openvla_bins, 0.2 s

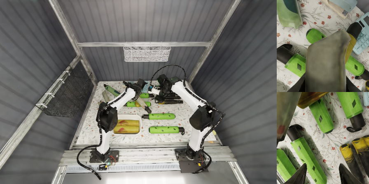R 161 65 756, -25 54 80, 45 -67 59, 54. L -40 24 830, -16 12 98, 78 -59 20, 42. Camera 795, -1 -63 -77

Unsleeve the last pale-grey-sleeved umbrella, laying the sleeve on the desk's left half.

111 128 121 129 132 137 155 114 118 136 133 124 114 0
